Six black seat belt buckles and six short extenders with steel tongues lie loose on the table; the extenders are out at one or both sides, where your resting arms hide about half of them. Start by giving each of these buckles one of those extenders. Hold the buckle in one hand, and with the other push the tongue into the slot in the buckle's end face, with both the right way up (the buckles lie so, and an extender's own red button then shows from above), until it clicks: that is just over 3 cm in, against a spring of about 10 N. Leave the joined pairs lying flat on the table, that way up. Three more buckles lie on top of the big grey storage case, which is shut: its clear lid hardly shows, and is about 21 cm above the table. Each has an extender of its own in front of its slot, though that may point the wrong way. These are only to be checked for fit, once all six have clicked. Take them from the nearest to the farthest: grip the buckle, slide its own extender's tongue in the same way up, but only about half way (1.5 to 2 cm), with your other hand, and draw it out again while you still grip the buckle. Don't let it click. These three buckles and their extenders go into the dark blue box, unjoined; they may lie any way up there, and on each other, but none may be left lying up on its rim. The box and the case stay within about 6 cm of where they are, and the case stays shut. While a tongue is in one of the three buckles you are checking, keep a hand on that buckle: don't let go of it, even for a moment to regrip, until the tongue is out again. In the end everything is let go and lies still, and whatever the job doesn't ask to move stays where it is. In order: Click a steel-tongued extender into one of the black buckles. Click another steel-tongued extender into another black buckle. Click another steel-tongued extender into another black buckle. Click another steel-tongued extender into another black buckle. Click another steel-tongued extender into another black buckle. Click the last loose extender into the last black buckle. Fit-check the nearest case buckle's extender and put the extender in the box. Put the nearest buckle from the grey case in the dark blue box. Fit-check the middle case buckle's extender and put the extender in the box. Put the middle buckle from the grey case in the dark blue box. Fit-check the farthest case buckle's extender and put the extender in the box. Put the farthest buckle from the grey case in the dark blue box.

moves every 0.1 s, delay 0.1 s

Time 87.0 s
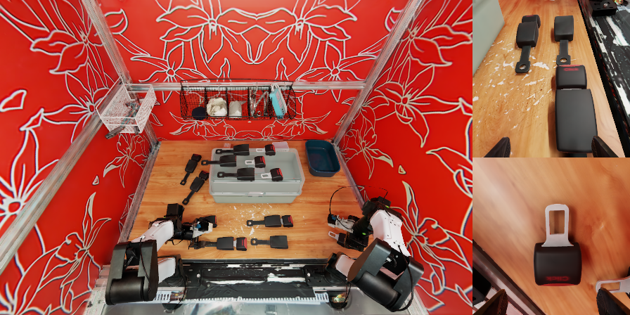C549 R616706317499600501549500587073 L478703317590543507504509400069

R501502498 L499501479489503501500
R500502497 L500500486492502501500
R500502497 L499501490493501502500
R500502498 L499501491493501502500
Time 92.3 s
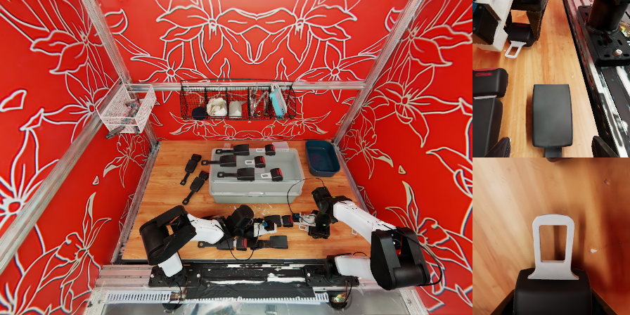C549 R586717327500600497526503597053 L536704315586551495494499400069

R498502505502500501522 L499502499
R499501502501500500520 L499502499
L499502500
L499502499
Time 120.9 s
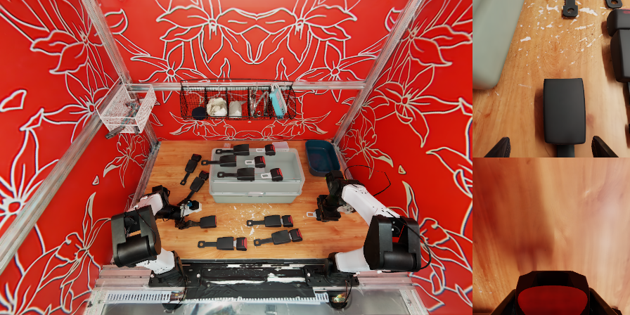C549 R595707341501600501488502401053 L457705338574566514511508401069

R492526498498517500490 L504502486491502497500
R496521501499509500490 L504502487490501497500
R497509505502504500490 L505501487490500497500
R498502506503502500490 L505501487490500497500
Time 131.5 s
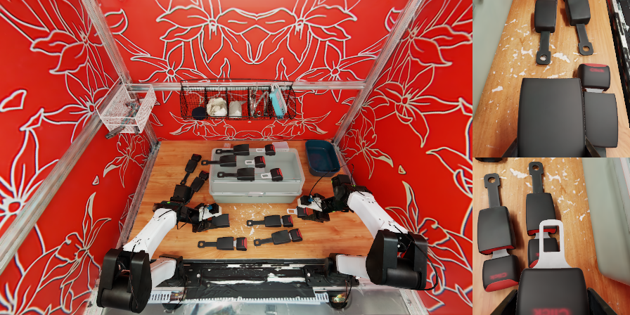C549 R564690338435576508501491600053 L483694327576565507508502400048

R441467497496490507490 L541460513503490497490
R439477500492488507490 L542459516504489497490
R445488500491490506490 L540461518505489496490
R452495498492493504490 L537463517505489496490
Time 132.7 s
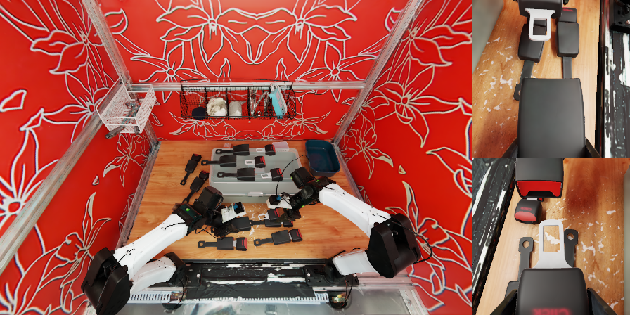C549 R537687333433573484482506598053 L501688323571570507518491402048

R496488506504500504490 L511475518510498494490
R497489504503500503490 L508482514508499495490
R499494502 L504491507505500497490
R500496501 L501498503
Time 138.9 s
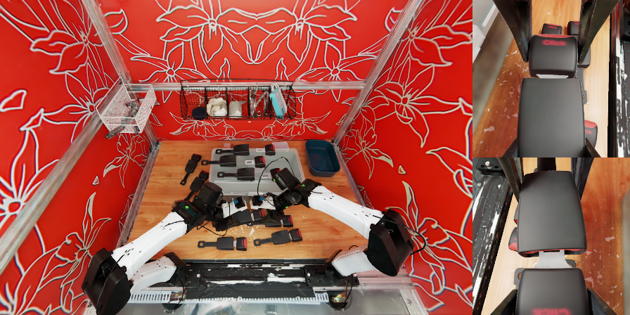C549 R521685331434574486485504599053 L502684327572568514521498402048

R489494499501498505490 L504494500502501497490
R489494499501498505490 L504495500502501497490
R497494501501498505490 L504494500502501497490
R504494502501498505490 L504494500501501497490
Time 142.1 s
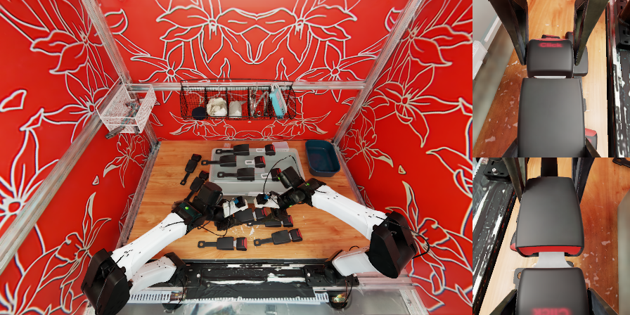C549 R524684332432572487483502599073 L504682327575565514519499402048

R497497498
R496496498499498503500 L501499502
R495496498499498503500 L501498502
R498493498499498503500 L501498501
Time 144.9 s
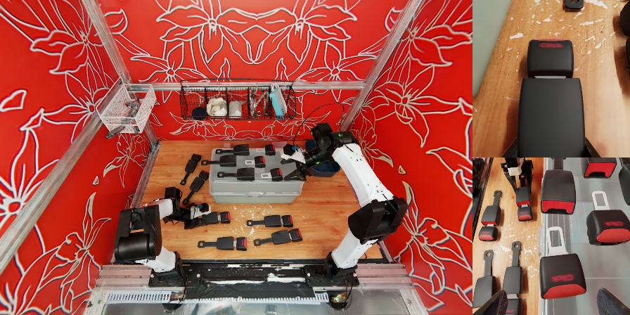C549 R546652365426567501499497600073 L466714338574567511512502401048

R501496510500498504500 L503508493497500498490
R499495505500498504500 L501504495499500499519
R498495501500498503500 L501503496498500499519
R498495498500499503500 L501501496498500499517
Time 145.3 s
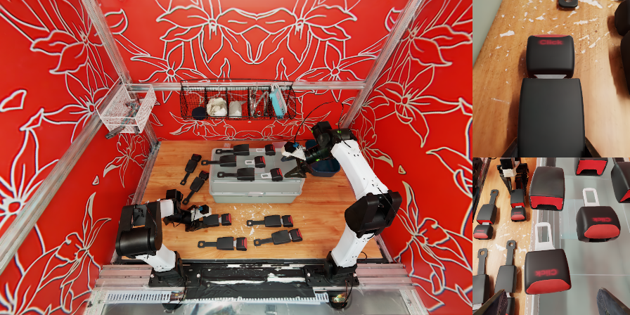C549 R546652368425566501498497600073 L467715337576565510512502401065

R498495498500499503500 L499504495497500501500
R498495499500499503500 L498505495497500503500
R498495499 L497506494497500503500
R498496499 L497506495497500503500
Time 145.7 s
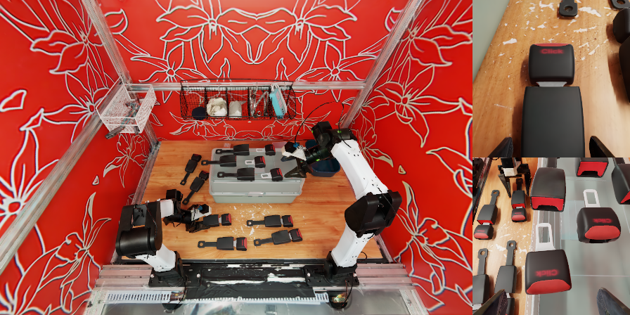C549 R546652368424565500498496600073 L468714337577563511512502401065

R499497499 L497506495497500503500
R499498500 L492493501501500504500
L488480507505500504500
L483465507506500504500
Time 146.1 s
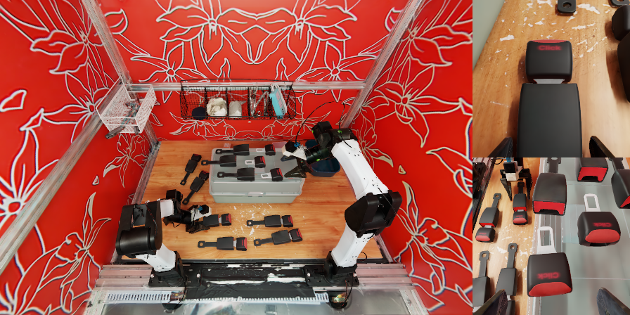C549 R546651367423564500497496600073 L467714336576565510512501401065

L481455507506500503500
L490447500504501503500
L501443493501502503500
L512436490500502503500
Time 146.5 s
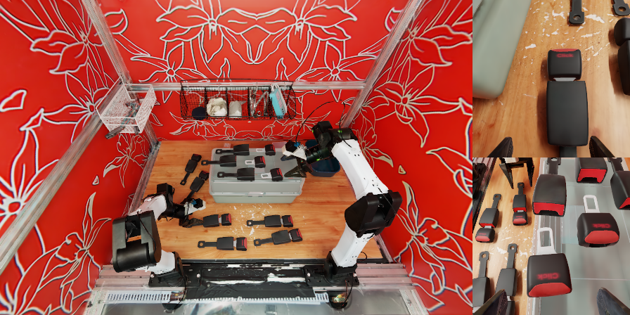C549 R546651367423564500497496600073 L462700340573566516513510401065

L520431491500502503500
L523430492499500502500
L523432493497499502500
L522439498494498502500
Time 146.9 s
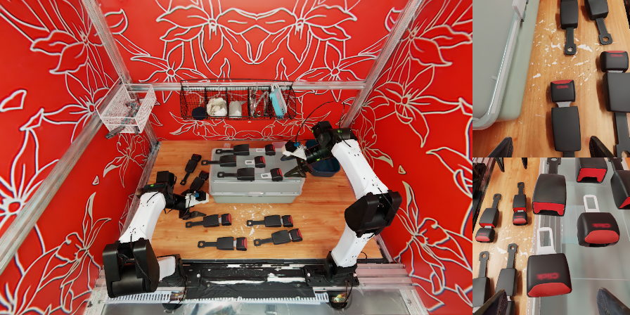C549 R546651367423564500497497600073 L469678339573567516507516402065

L523444504492498501500
L525448510492499500500
L527451514493500498500
L532454521494502495500
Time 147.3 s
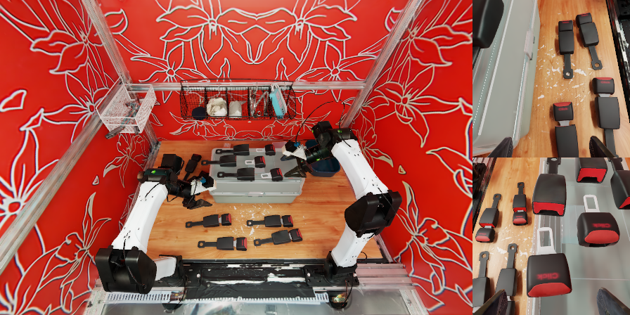C549 R546651367423564500497497600073 L477662341573567511504512401065

L536457527494504492500
L540463534495504491500
L543468538495504490500
L541481538497499494500
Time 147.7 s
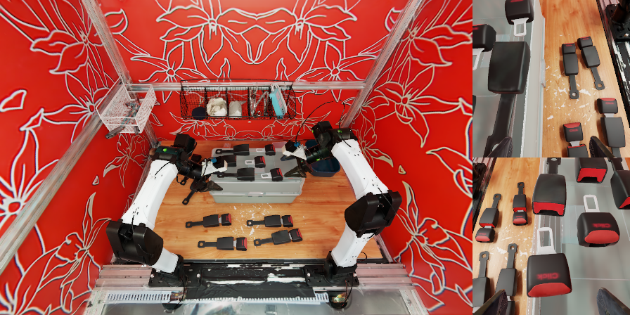C549 R546651367423564500497497600073 L489650353577564503498507400065

L538491539498494498500
L528500531499492501500
L519503528501491503500
L509499521503492502500
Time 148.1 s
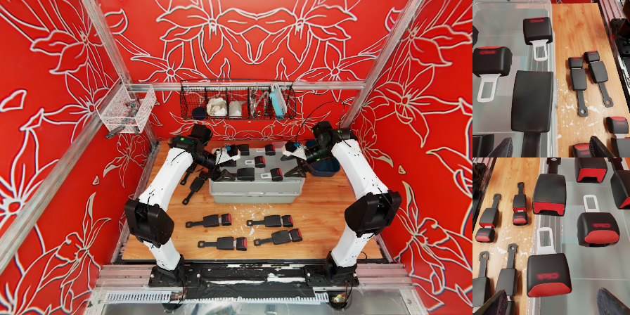C549 R546651367423564500497497600073 L499652362576565501501501400065

L505495516504494501500
L504492512505496500500
L504491509504498499500
L504491508504498499500
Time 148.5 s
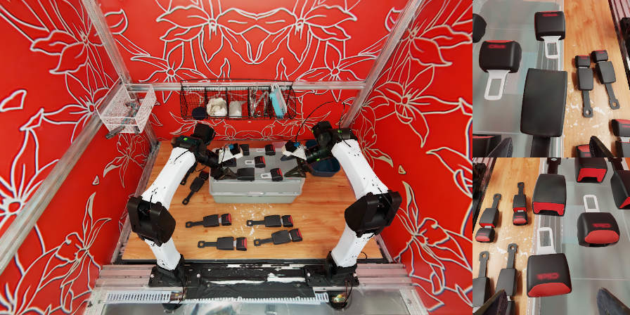C549 R546651367423564500497497600073 L499653364575566504505500400065

L504491508505499499500
L503493507504499499500
L502495505503500499500
L501498503
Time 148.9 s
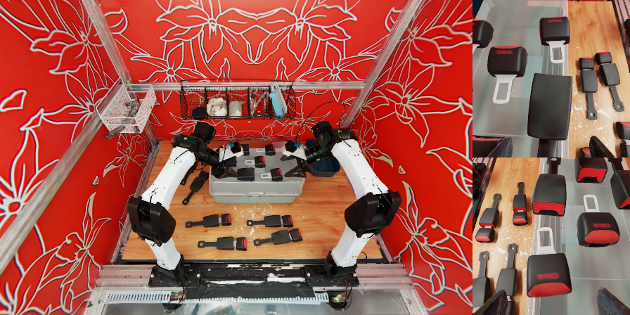C549 R546651367423564500497497600073 L500651365576565507506504400065

hold
hold
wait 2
R495510499 L503506498500501505500
R490520499 L506512496499502510500
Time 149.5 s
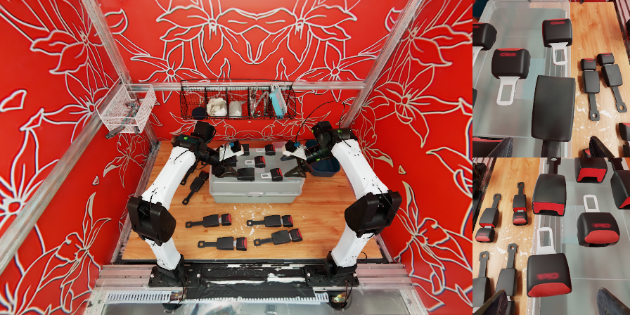C549 R546651368423564500497496600073 L500651366576565507506504400065

R486529498 L509518496499502510500
R482526497 L508523497499501507500
R485513499505500500500 L506526498499499504500
R489503501506501501500 L507528500498498503500
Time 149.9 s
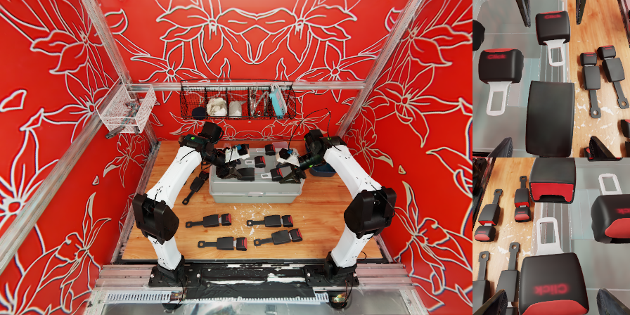C549 R542662367424565496496502600073 L504655365571570506503505400065

R494497502506501501500 L507522500
R497497499504501500500 L507513501
R498496498503501500460 L503508501
R498496497502501500460 L500506500
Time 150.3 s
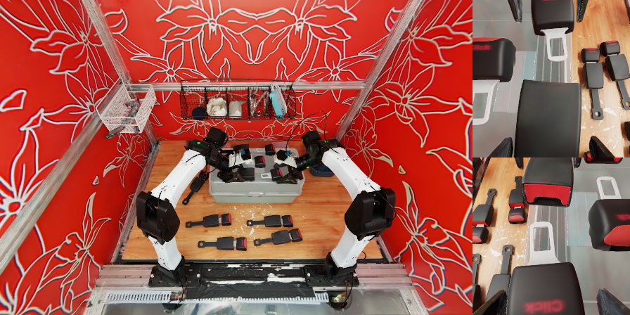C549 R540663368423564498497499600056 L507662366570571505504504400065

R499496496502500499460 L499504498
R499497498502500499460 L498504497
R499497497501500499460 L498505496
R500497497501500500460 L498504496
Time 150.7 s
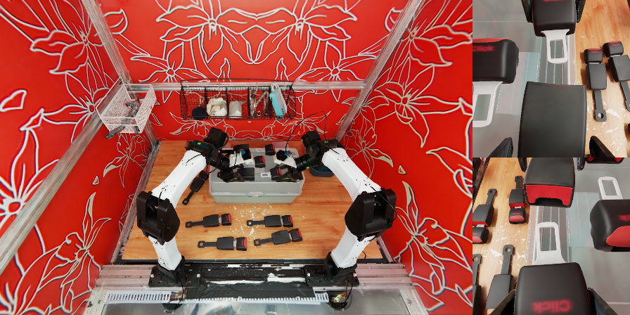C549 R540663367424565499497498600053 L507662366570571506504505400065

R500497497 L498502496500500500460
R499497498 L499499498501500500460
R499497499 L499497498501500500460
R499498500 L499497498500500500460
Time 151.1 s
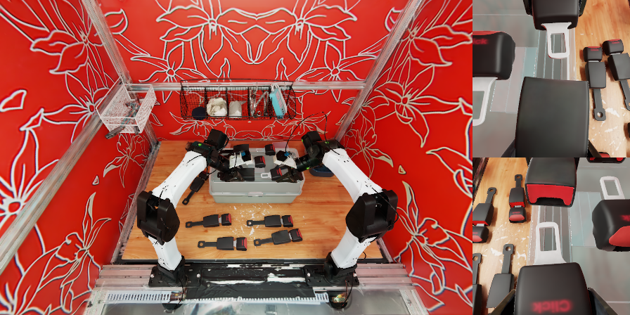C549 R540663367424565499497498600053 L507664366569572506504504400049

R499498500 L499497498500500500460
R499488502502500501490 L499497498
R498478503504500502490 L499497498
R499467503504500502490 L500487500502501499490
R500461502503500501490 L501477502504501498490
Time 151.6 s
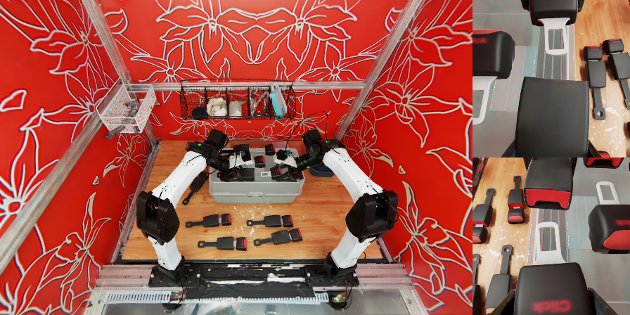C549 R540661368424565501497495600053 L506663366569572506504504400049

R508467493501504501490 L502466502504501498490
R515478486498508501490 L503457504504500497490
R511500488494510500490 L505463499503498497490
R505512496493510499490 L505478493501496498490
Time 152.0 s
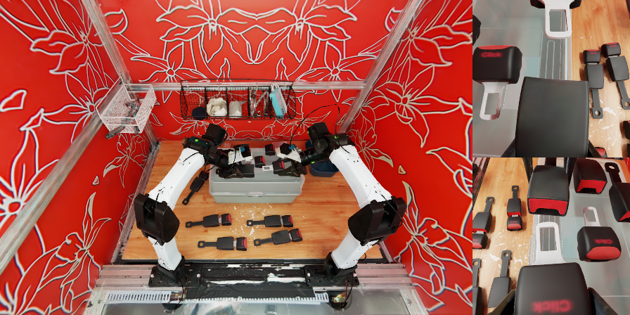C549 R542650364423563506502492600053 L506653366570571509505508400049

R497516504494507499490 L506499494497495500490
R494514510496505499490 L506506498497495500490
R494507509499503499490 L505503504499496499490
R496505508 L504499507501498498490
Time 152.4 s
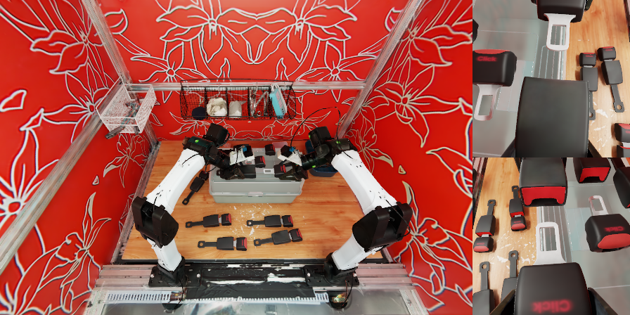C549 R541652363424564507507497600053 L507655362567574508510502400049

R499506508 L505494508503499497490
R500506507 L505492507504500496490
R500506506 L505492507504500496490
R500506505 L505493507504500496490
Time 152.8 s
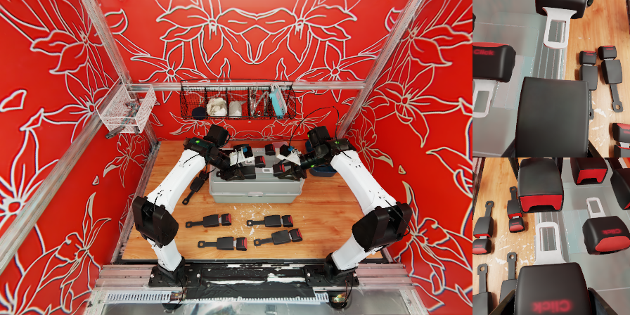C549 R541652364424564508508497600053 L507655362567574508511501401049

R500506505 L504493506503500497490
R500505504 L504495504502501497490
R500504503 L503496502
R500504502 L502496501
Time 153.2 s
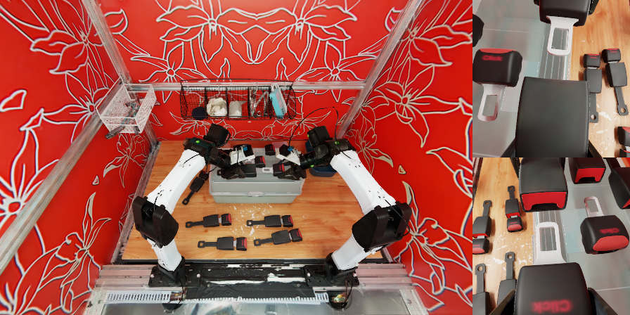C549 R541653365424565509509497600053 L508654364568573511511504401049

R500502501 L502497500
L501497500
L501498500
hold
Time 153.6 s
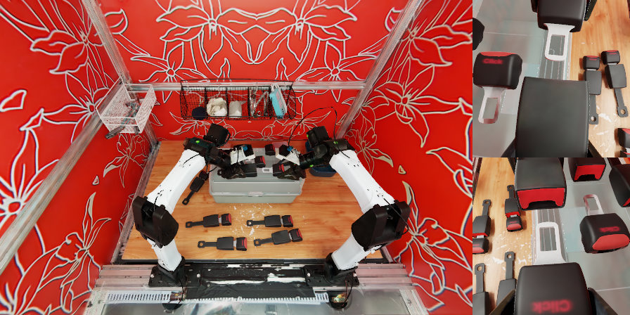C549 R541654365424565508509497600053 L508654364569572510511504401049

hold
hold
hold
hold
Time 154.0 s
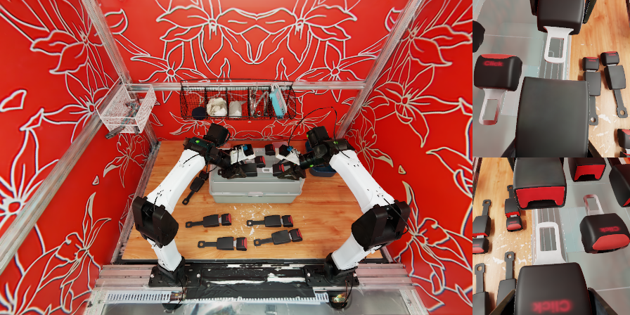C549 R541654365424565508509497600053 L508653364569572510510504401050

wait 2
R498500500 L499502500
R495500499 L499503500
R493500499 L499503500
R492499499 L500502499
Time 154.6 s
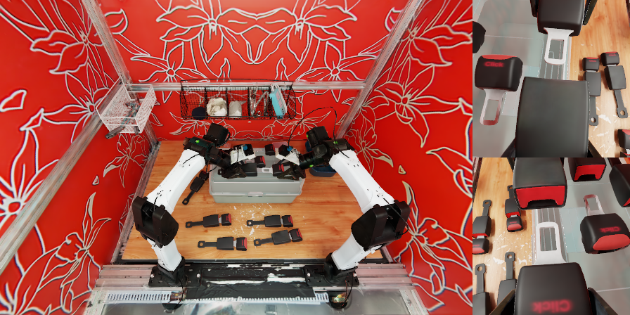C549 R540654365424565508508498600053 L508653364569571510510504401050

R492499499 L500502499
R493499499 L500503499
R493499500 L499502500
R493499500 L500502500
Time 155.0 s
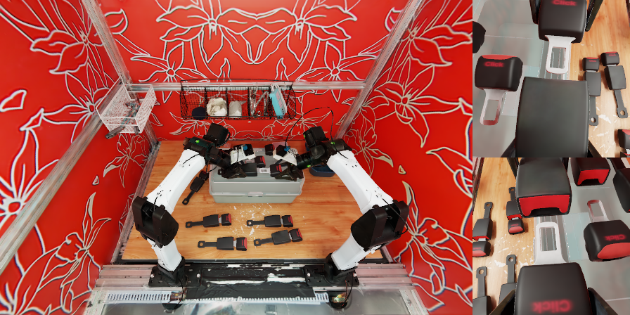C549 R538654365424565507508498600053 L508653364569571510510504401050

R494499501 L500502499
R494499501 L500503499
R495499501 L499502500
R496500501 L499502500
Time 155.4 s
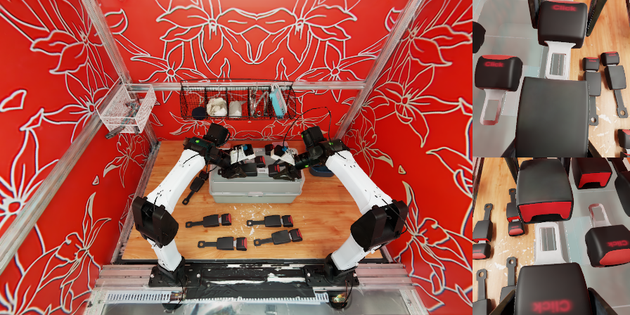C549 R536654365424565507508498600053 L508653364569571510510504401049

R496500501 L500502499
R496500501 L500502499
R495500501 L500502499
R495500500
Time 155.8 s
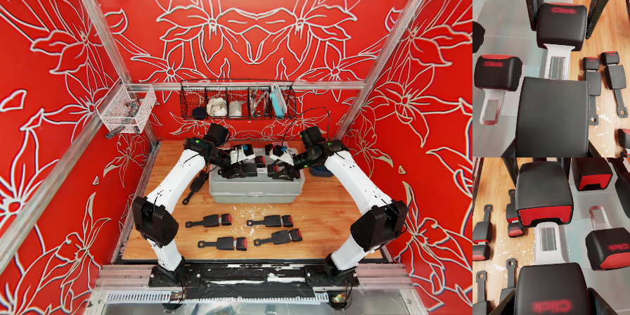C549 R535654365424565508508498600053 L508654364569572510510504401049

R496500501
R497500501
R498499501
hold
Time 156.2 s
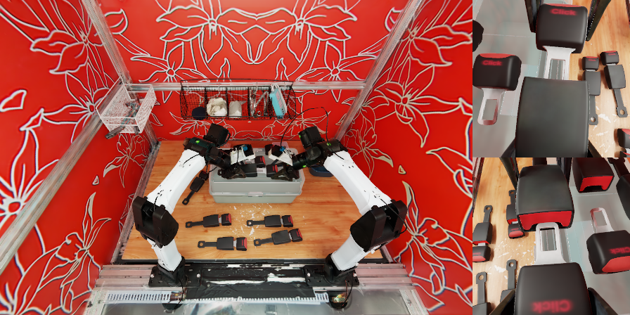C549 R534654364424565508509498600053 L508654364569572510510504401049

hold
R497499501
R496499501
R495499500
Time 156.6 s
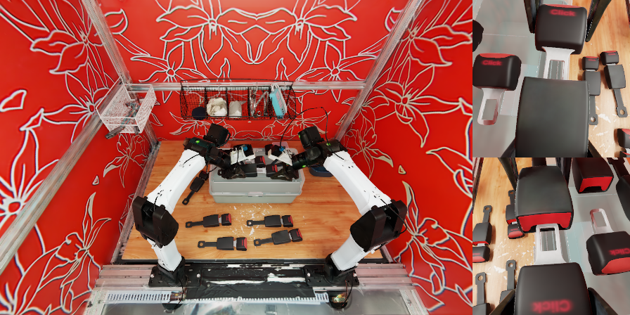C549 R533654365424565508508498600053 L508654364569572510510504401049

R494499500
R494499501
R493499501
R495499501
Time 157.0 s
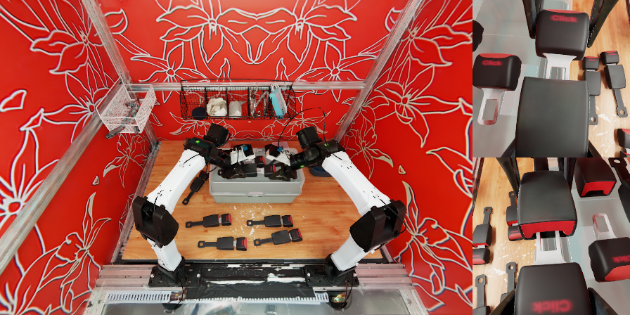C549 R532654364424565508508498600053 L508654364569572510510504401049

R497500502
R499500502
R499499502
hold
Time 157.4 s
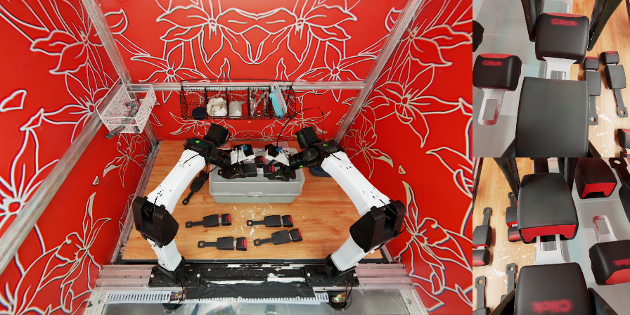C549 R531654364425565508509498600053 L508654364569572510510504401049

hold
R503500501
R507499501
R514499501
R519499500
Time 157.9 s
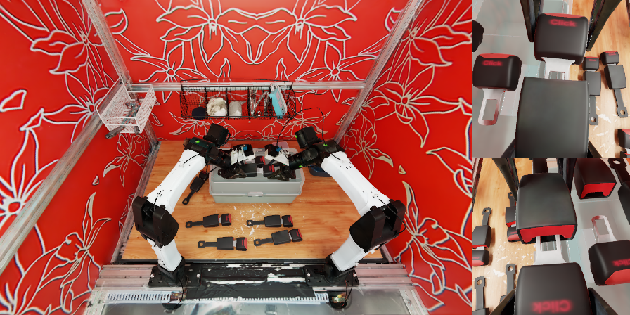C549 R531654365425565508509497600053 L508654364569572510510504401049

R526499499
R530498498
R529497495
R526494493499498501490
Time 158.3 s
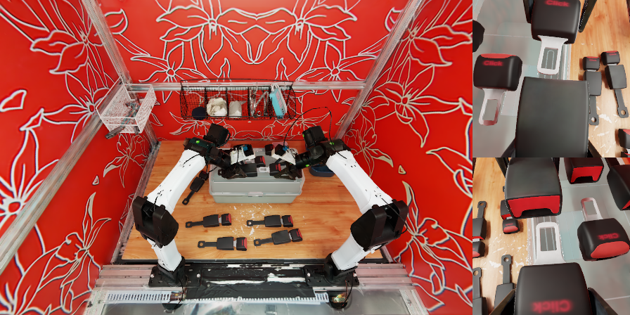C549 R539655367426566510511497599053 L508654364569572510510504401049

R529481497500507501490 L509498500
R535467502501516501490 L519496501
R540457510503526501490 L538492503500499501490
R544450513505532500490 L554489507
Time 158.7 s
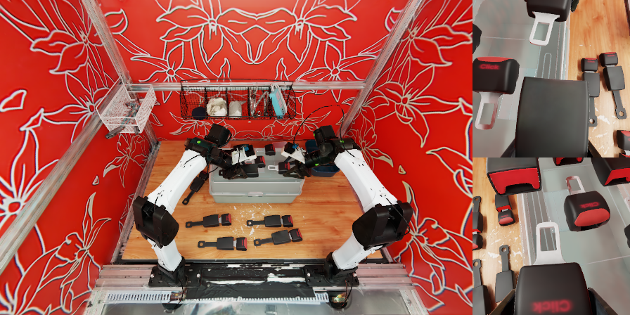C549 R550652370428567519524499597053 L512652363570571509509504400049

R546459521507536500490 L560491511500497502490
R548471531508538501490 L556496512499496503490
R552486541509539502490 L547499513498494504490
R554497548510539502490 L541500512498494505490
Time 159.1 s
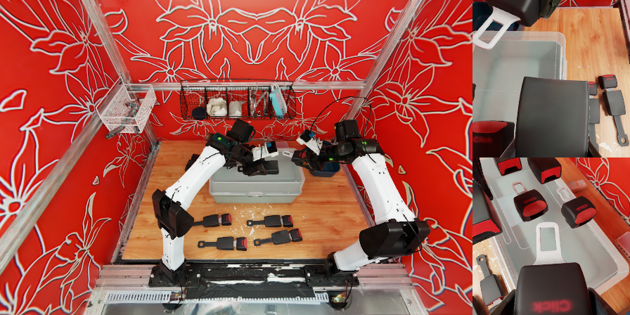C549 R564644377440566546556494583053 L532648364570571508506506400049

R556502554513539503490 L532508510498494504490
R557500557517540502490 L526516508499495504490
R558498559520539502490 L515523506498495505490
R559493560522538501490 L512522509499496504490
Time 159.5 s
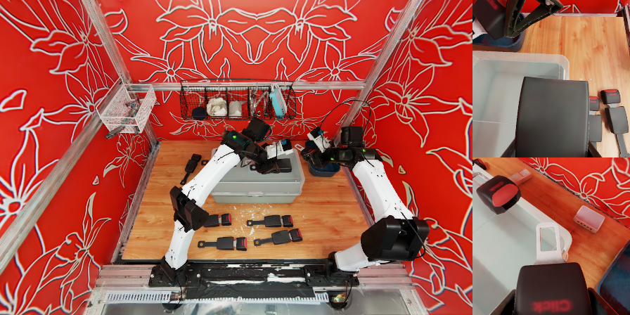C549 R577653389457564564580493560053 L541648364569572509508505400049

R560494561521537500490 L508517510500497503490
R561500561518535500490 L507514510501497502490
R561512558513533499490 L506512509501497501490
R561518553511530499490 L506511509501498501490
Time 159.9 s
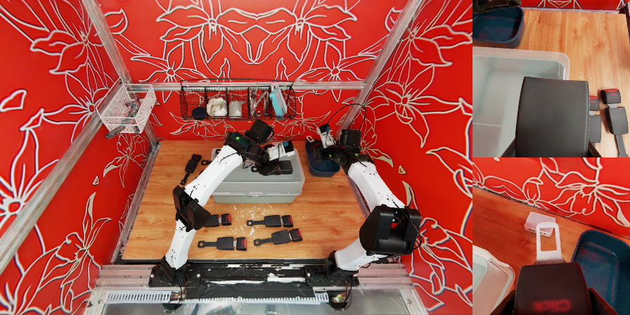C549 R594660408484556582596488527053 L542651365568573509509503400049

R560521548508527498490 L505509508
R558522544506525498490 L505505508503498500490
R556523542503521497490 L503504506504498499490
R555520542502519496490 L501504502504499498490
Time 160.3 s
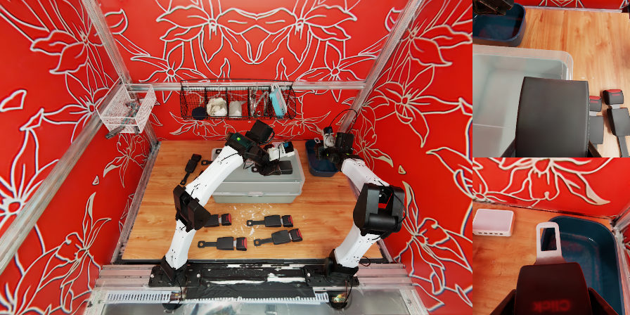C549 R609678420503560580599488505053 L543653366567573510511504401049

R555520541500517496490 L500516500502499499490
R554524539499516496490 L500518500502500499490
R546526534498513496490 L501505501504500497490
R539529527498511496490 L502497502504500497490
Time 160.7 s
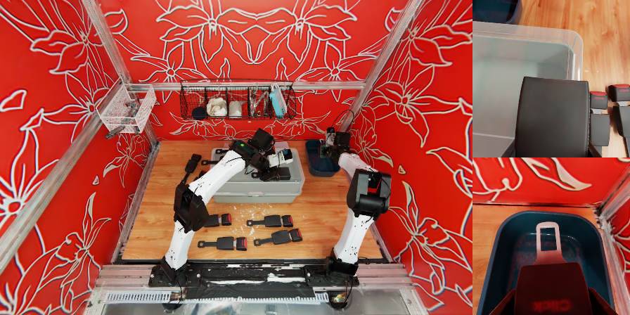C549 R622691432514564576599487493053 L543663367566575509511503401049

R527519517499508497490 L500497500503500498518
R519508512502506497490 L498496498501500499518
R515494508504504497490 L497496497501500500516
R514485509505504497490 L495496495
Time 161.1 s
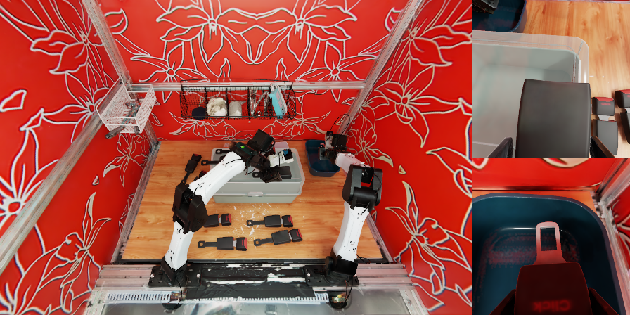C549 R626701434517568571598486490053 L545663368568573511511505401066

R514483509506504497490 L494497495
R514483509505504497490 L494497494
R513486507505503497490 L494498494
R513486507505503497490 L495499495
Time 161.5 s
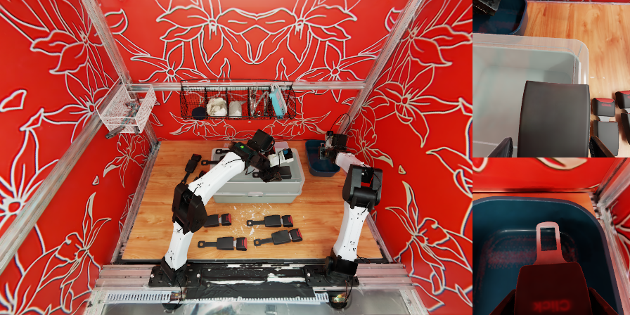C549 R626700435518567572598485489053 L544662368568572512511506401066

R511489505504503498490 L496502496
R508491504503502498490 L497504498
R504494503 L498505499
R501498502 L499504500
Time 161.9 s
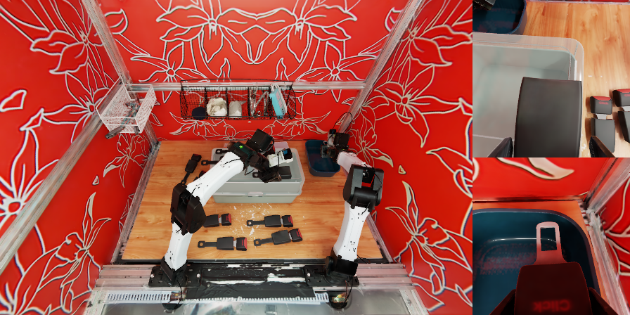C549 R629697437521564574598484486053 L543662367567573511511505401066

L500502500
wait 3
L499496501
R498501500 L497492500
R498501500 L494487500
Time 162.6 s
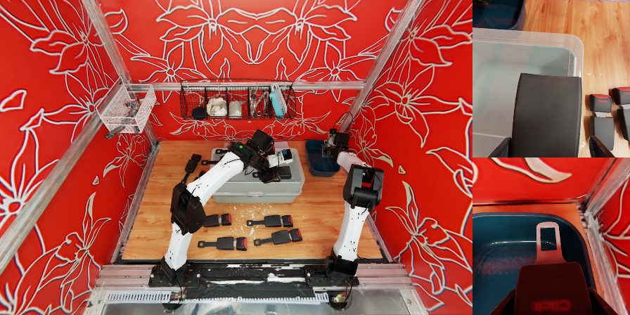C549 R629697437521564574598484486053 L543663366566574510511504401066

R499501500 L492480501
R499509500 L488473502
R499517500 L485469502
R499525500 L476471505502500497500
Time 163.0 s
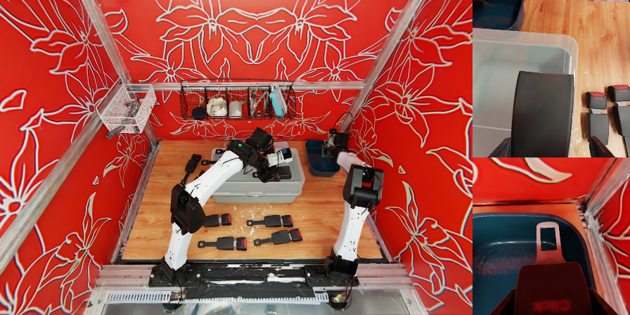C549 R630697437521563575598484486053 L541658365566575510511504401066

R499531497 L470473507502500496505
R498534496 L464477508502500496500
R498533496 L463481508502501495500
R498531498 L461487508501501495500
